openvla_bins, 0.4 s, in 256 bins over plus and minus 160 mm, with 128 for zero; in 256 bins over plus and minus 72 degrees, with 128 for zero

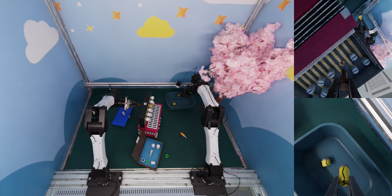R 284 -28 1070, -42 24 88, 56 -69 46, 18. L -71 47 928, 99 9 14, 8 -100 5, 16. Camera 903, 1 -65 -76

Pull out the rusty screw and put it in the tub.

129 137 136 126 129 128 0 128 128 128 128 128 127 5
